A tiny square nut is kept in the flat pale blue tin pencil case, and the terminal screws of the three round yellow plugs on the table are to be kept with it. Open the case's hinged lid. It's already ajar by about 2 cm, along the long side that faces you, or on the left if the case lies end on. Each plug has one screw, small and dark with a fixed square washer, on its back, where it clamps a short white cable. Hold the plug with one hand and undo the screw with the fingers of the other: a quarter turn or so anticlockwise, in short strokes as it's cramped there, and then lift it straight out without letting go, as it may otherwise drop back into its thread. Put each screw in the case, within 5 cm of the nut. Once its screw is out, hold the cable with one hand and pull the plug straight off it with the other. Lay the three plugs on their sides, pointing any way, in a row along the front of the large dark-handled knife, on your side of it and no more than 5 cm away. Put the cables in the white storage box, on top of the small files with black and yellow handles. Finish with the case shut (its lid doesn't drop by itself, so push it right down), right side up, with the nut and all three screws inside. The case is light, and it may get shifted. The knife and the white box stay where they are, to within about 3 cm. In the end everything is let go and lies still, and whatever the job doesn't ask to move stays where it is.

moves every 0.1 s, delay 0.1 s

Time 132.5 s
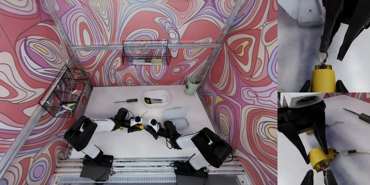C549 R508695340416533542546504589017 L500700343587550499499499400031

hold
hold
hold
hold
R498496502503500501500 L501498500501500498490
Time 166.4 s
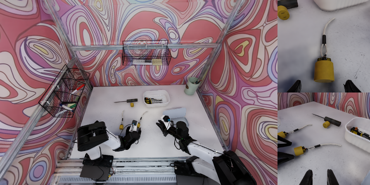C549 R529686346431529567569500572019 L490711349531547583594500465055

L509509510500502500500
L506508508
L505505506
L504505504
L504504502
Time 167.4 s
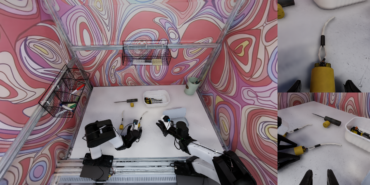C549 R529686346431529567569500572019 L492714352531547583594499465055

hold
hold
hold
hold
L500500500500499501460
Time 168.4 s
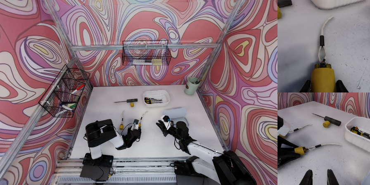C549 R529686346431529567569500572019 L493714353532547582593500464031

L498501500
L498500500
L498501500
hold
hold
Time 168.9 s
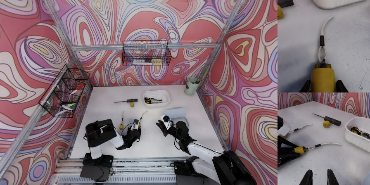C549 R529686346431529567569500572019 L492714353531547583593501464031

hold
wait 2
R490498494501493500500 L501499497498503502490
R481497489501486501500 L502498494497506503490
R467497483501478501500 L509487487496517503490
R457493480502472501500 L517477481495529502490
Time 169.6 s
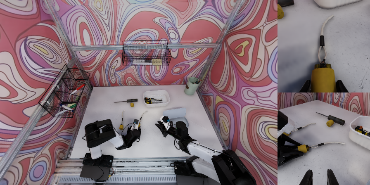C549 R527687345429530564567501574019 L492714353531548582594501465031

R457487485504474502500 L518465478498541502490
R463483491506479502500 L515462478501549502490
R477485497506487502500 L513471473503556502490
R487487501506494502500 L514479467503562502490
R493486505506498502500 L515489461503566501490
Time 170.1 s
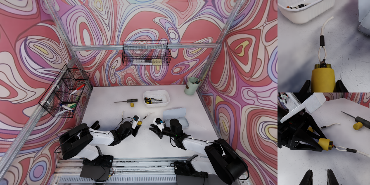C549 R515689338415532541544503590019 L495700351558549565575500433031

R494485507506499502500 L516491457503568498490
R491487509507500503500 L519488461504565493490
R488489511508501503500 L519487467504561490490
R483495512507501503500 L514493479505545493490
R481497514507501503500 L509496491506530495490
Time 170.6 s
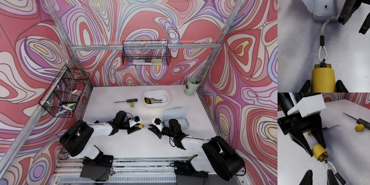C549 R513690338414531540542502591019 L497701345584553516519500402031

R482498513506501503500 L506494492506518495490
R483497513505501503500 L504493493504512495490
R487493511504501503500 L504491493503509494490
R490492510504501503500 L504490494502507494490
R493490509504502503500 L504490496502506494490
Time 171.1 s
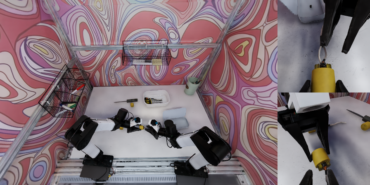C549 R508696339413533538541501591019 L499703343585553501499503400031

R494490508503502503500 L504490496502506494490
R495489507503502503500 L504491497502505495490
R496489507503502503500 L504492498501504496490
R496490507503501502500 L503494500501502497490
R496490507503501502500 L502496501
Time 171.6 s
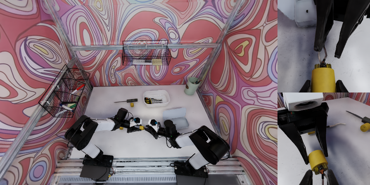C549 R507696340413532539541501591019 L499701342587550497494504400031

R496492506502501502500
R498494504
R499498502
hold
hold
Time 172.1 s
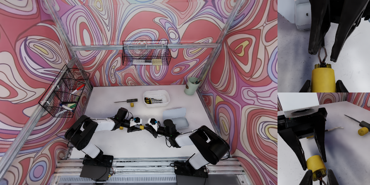C549 R506693341413529540542500591019 L500700342588548496493505400031

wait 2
R499501500
R497503500
R497503500
R498502500
hold
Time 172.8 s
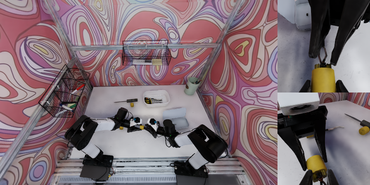C549 R505694341413530540542500591019 L500700342588548496493505400031

R500498501
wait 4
R499501501
R498502502501500501500
R498504502
R498505501
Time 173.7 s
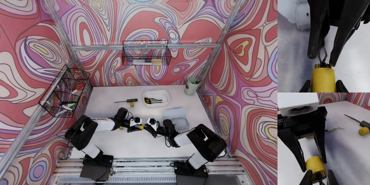C549 R505694342413529540542500591019 L500700343588548497494505400031

R497502500501500500500
R497501500
R497500500
hold
hold
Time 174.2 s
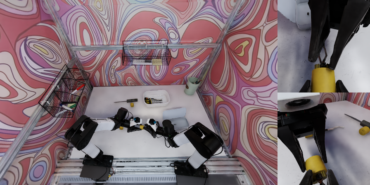C549 R504696342413529541542499591019 L500700343587548497494505400031

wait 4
L501500498
L501500498
hold
R499500499499499500487
R500500499499499500487
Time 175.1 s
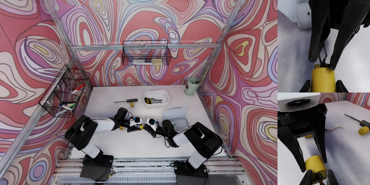C549 R504696343413529541542499591016 L500700343587549498495505400030

R500500499499499500494 L500499498
R501502498 L500499498
R501504495498497499500 L500500496499503499490
R500504493498495499500 L499500494499505499490
R500505491498490499500 L499501493498509500490
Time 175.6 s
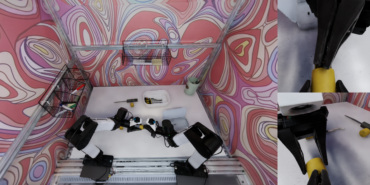C549 R503695342413528540541499591004 L499700343587548497494504400030

R500505489498486500500 L499500491498513499490
R500504490498483500500 L500498495499516499490
R503505491498482499500 L499496498500516499490
R504506491497482499500 L498497498500517499490
R505507491497482498500 L496498496499517500490
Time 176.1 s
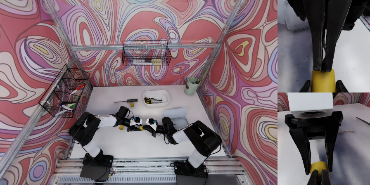C549 R502695341407527525526500596004 L500701342586548484480502402030

R505508490497482498500 L495499495499517500490
R506508490496482498500 L495499495498517500490
R507507490496483498500 L495498494498517500490
R508507491496483498500 L495498495498517500490
R507507492497485499500 L496497495499516500490
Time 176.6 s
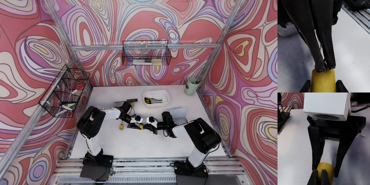C549 R502694341404528509509500600004 L501701343582548470464504407030

R507506494497487499500 L496497496499514500490
R507506496498491499500 L497497497498511499490
R506504499499495499500 L497497499498507499490
R506504498498497499500 L497497497497504499490
R505505497497498499500 L496497496497502500490
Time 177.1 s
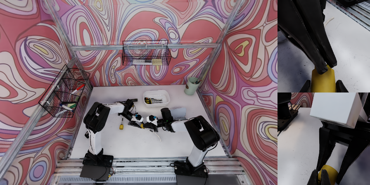C549 R503694342404528497496498600004 L502701346577549459449508414030

R506505496497499499500 L497496496497502500490
R506505497497499500500 L497496496496501500490
R506504497497499500500 L497496497496501500490
R506504497497499500500 L497497497496501500490
R504504497497499500500 L498497498497501500490
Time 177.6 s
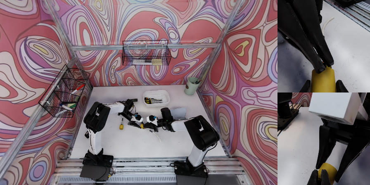C549 R503694342404528496495498600004 L501701345576549458448508415030

R502503497 L498498497
R501502497 L499499498
R501501499
hold
hold
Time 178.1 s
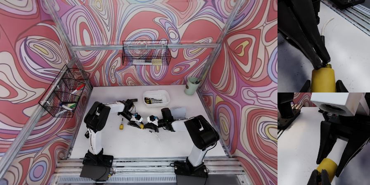C549 R504695341404528495494500600004 L501700344576548456447506415030

hold
hold
R500500499500500499514
R501500499499500499514
R502499500499501499508
R502496502 L502500501
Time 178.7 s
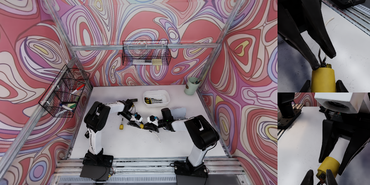C549 R504696341404529494494502600017 L501700345576548456448505415030

R504490507502504500500 L504500505502497499490
R506484512504507500500 L505500509503495499490
R507480516507517500500 L505499510504486499490
R507480518507525501500 L504497509504479499490
R507485515505532501500 L502492508504472499490
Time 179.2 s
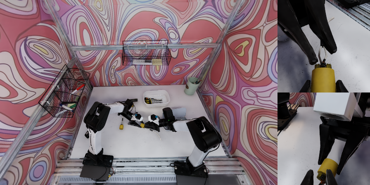C549 R506694343404529499499501600017 L502701347578548460451507413030

R505487517504536502500 L504486515507468498490
R502487512504535503500 L504487515506467498490
R501485510504533504500 L503489511505467499490
R498486507504526505500 L503492504502475499490
R496487505503519505500 L502493500502482499490
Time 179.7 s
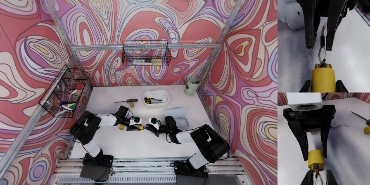C549 R508695341411533533535500594017 L499702342586549487484503401030

R495490504503511505500 L503492505503488499490
R495492502502505504500 L502493508504491499490
R496493502502503503500 L502492510505493499490
R497494502502503503500 L501493509506495499490
R498494502502503502500 L501493508506496499490
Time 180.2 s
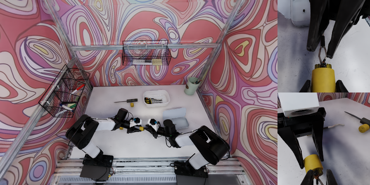C549 R506695341414532540542500591017 L499702341587549494493499400030

R498493502502503502500 L501493507507496499490
R499494502502502502500 L501494506506497499490
R498493502502502502500 L501496504504498499490
R499494502502502502500 L501498503
R499495501
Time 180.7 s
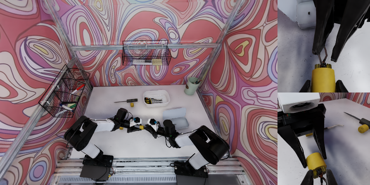C549 R506695341414531541543500590017 L499700343587548499496504400030

R500496501
R500498500
hold
hold
hold
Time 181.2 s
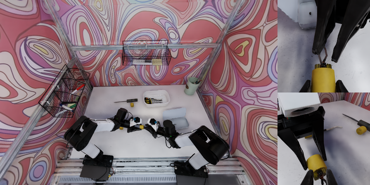C549 R506694342415530543545499590017 L500700343588548500497505400030

hold
R498500501
R496501503
R497501503
R497502504
R498502504
R498502504
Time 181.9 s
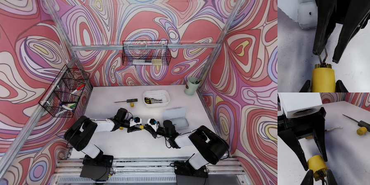C549 R505694341414529542544499590017 L500700343588548500497505400030

R498501504
R498501504
R498500504
R498499503
R499499502
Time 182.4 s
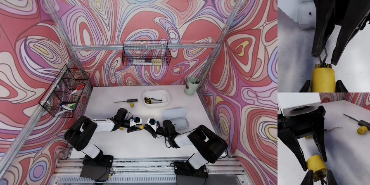C549 R505694342414530542544499590017 L500700343588548500497505400030

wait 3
R499501501
R498502502501500501500
R498504502
R498504501
R498501501501500501500
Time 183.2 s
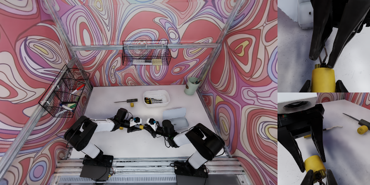C549 R504695343414530542544500590017 L499700343587548500497505400030

R497499500
R497499500
R498498500
R498498500
R498497500
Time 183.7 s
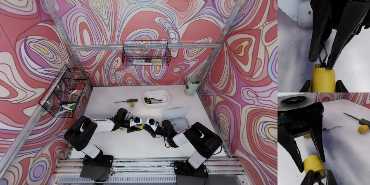C549 R504697343414530542544500590017 L499700343587549499497504400030

R498497500
R498497499
R498497500
R498497500
R499497500
R499498500
R499498500
R499498500
R499498500
R499498500500500500489
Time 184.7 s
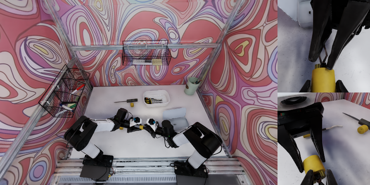C549 R504696343415529543545500589017 L499700343587549499497504400030

R499498500500500500489
R500498500 L500500498
R500499500500499500500 L500500497
R499500498500497500500 L500500495499503499490
R498500495499494500500 L500501493498506500490
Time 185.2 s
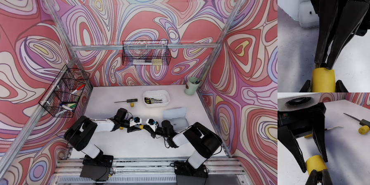C549 R504696342414529542544499590007 L499700343587549500497505400030

R498501492499489500500 L499501491497510500490
R497502490498484500500 L499501490497514500490
R498501490499481500500 L500500493497517499490
R499503490498479500500 L500502493496519499490
R500504488498478500500 L499503492495520500490
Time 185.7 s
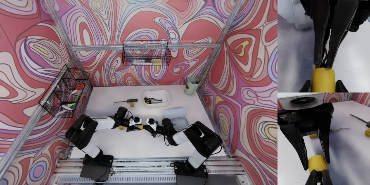C549 R503696342410529533534501594007 L499700343587549492488506401030

R500504487498478500500 L498503490495520500490
R501504487498478500500 L497502489495520500490
R502504486497478500500 L497502489495519500490
R503503487497479500500 L497502490495519500490
R503503487496480500500 L497502490495519500490
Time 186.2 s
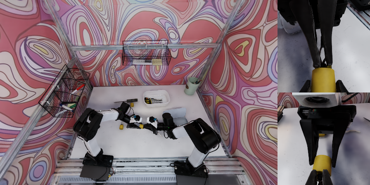C549 R504696342405529514515500599007 L500700345583550475468506405030

R503502489497482500500 L497502491496518500490
R503501491497483501500 L498502493496516500490
R502500493499487501500 L499502494496512499490
R502499496499491501500 L500503496497509499490
R501499494499493501500 L499503493496506499490
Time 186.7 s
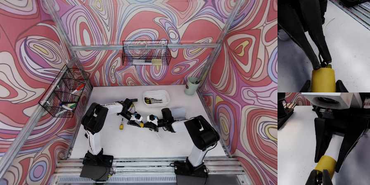C549 R504695344405530501501500600007 L500699347578550463453508412030

R501499494498495501500 L499503493495504500490
R501500493498496502500 L499503493494503500490
R501500494498496502500 L499503493494502501490
R501500494498496502500 L499503493494502501490
R501500494498496502500 L500503493494501501490
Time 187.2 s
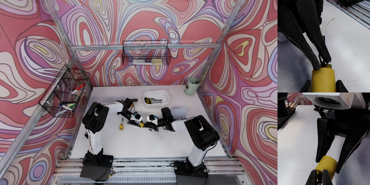C549 R504695344405530499499499600007 L500699347577550461450510414030

R501500495498497501500 L500503494494501501490
R501499496 L500502495496501501490
R501499498 L500502497
R501499499 L499501498
hold
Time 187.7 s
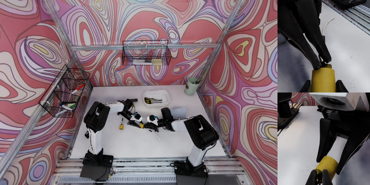C549 R504696342404529496496501600007 L500700345577547457449506414030

hold
L499502500
L499502500
hold
L499502500
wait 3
R500499500500500500511
R501500499500500500511
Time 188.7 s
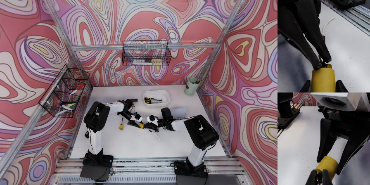C549 R504695342404529494494501600008 L500700345577547457448506415030

R502499500499501500508 L500501501
R504499502 L501500502
R507497504499505498500 L501500508501496499490
R510493508500509497500 L503499513503493499490
R511490512502518498500 L503497515504485498490
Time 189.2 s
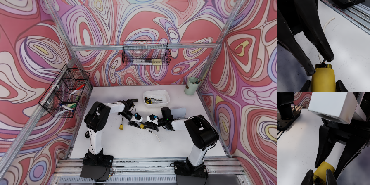C549 R504694342404527494493499600017 L501700345576548456447506415030

R511491515502527498500 L502494515503477498490
R512501512498534498500 L500487514504471498490
R512505512496539499500 L502481520507466498490
R509506507495538500500 L503481519506466497490
R509504505496537501500 L502484516504466497490
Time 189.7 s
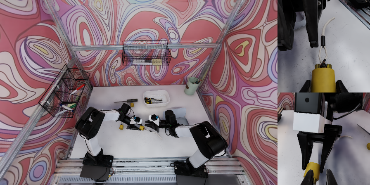C549 R506689345405527518517494598017 L500703343583549473467504406030

R506505503496529501500 L502487510502474498490
R504508501496522501500 L501489505501481498490
R504512500495514500500 L502487510502487497490
R504515498495508499500 L501488513503491497490
R506516499495506498500 L501488515505493497490
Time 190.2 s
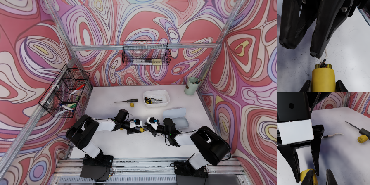C549 R504689342412525539540496592017 L499703339586550492491500400030

R507517498495506497500 L501488514505494497490
R507515498495506497500 L500489513506495498490
R507515498495505497500 L500489512505495498490
R508515498495505497500 L500491510505496498490
R508515498496505497500 L500494506503497499490
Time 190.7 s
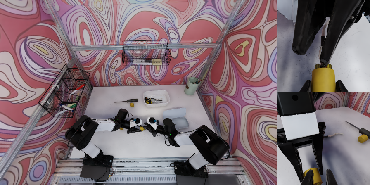C549 R504690342412526540540497592017 L500701341587549496494503400030

R507513498496505498500 L499498503
R505509499497503498500 L499500501
R502504501
hold
hold
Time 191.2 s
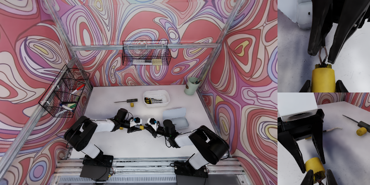C549 R505693342414529542544499590017 L500700342588548499497505400030

hold
R499503499
R499505498
R499504498
R499501498
R498498499
R498498499
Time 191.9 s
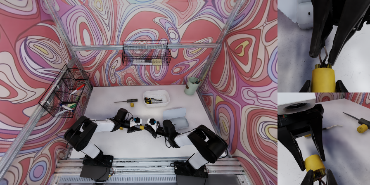C549 R505695342415531542544500590017 L500700342588548499497505400030

R499498499
R499498499
hold
hold
hold
